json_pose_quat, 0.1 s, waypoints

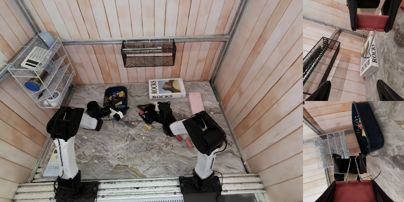R 376 -12 145, 55 81 -19, -27 -5 -96, 50. L 433 80 146, 38 -92 6, -25 -16 -96, 71. Camera -142 -72 857, 64 -1 -77, -4 -100 -2
{"right": {"position": [0.376, -0.012, 0.145], "rotation": [0.623, -0.713, 0.297, -0.126], "gripper": 0.050}, "left": {"position": [0.433, 0.080, 0.146], "rotation": [0.035, -0.232, 0.647, -0.726], "gripper": 0.071}}

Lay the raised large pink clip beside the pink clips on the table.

{"right": {"position": [0.371, -0.039, 0.151], "rotation": [0.593, -0.731, 0.297, -0.163], "gripper": 0.042}, "left": {"position": [0.438, 0.086, 0.141], "rotation": [0.029, -0.326, 0.606, -0.725], "gripper": 0.072}}
